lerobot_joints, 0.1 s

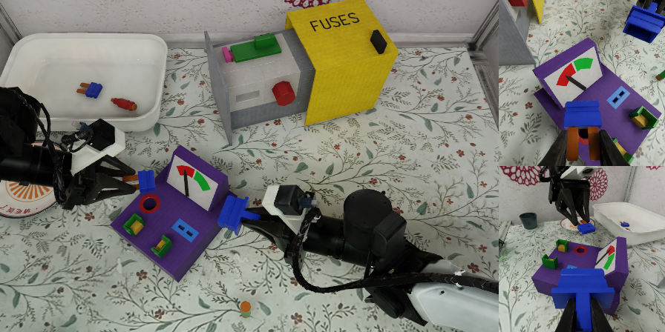R joints 39 81 24 41 -30 -7, 233 -3 149, 33 92 -22, 94 -33 1, 12. L joints 7 96 67 -60 53 82, 305 205 142, 11 -80 -59, -98 -19 7, 28. Camera 15 5 708, 49 -1 -87, -1 -100 0
{"right_j1.pos": 38.8, "right_j2.pos": 80.8, "right_j3.pos": 23.9, "right_j4.pos": 40.8, "right_j5.pos": -30.0, "right_j6.pos": -7.3, "right_grip.pos": 13, "left_j1.pos": 7.3, "left_j2.pos": 95.9, "left_j3.pos": 66.7, "left_j4.pos": -59.5, "left_j5.pos": 53.2, "left_j6.pos": 81.9, "left_grip.pos": 30}

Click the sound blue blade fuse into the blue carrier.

{"right_j1.pos": 38.8, "right_j2.pos": 80.8, "right_j3.pos": 23.9, "right_j4.pos": 40.8, "right_j5.pos": -30.0, "right_j6.pos": -7.3, "right_grip.pos": 0, "left_j1.pos": 1.6, "left_j2.pos": 100.5, "left_j3.pos": 73.9, "left_j4.pos": -71.9, "left_j5.pos": 57.5, "left_j6.pos": 94.1, "left_grip.pos": 0}
